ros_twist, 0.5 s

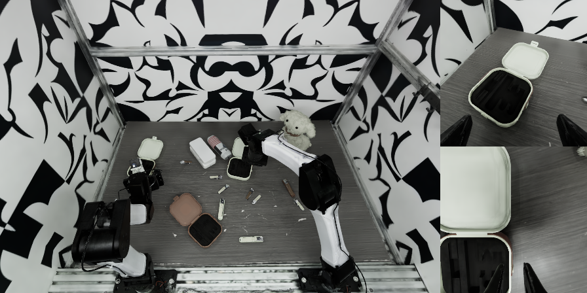R 454 -95 59, 32 -9 -94, -25 -97 1, 20. L 381 370 80, 88 25 -40, 30 -95 5, 90. Camera -122 67 885, 63 -1 -78, -1 -100 1

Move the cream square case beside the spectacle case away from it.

right_twist: {linear: {x: 0.001, y: 0.010, z: -0.037}, angular: {x: 0.00, y: 0.00, z: -0.02}}
right_gripper: {position: 0.020}
left_twist: {linear: {x: 0.000, y: 0.000, z: 0.000}, angular: {x: 0.00, y: 0.00, z: 0.00}}
left_gripper: {position: 0.090}
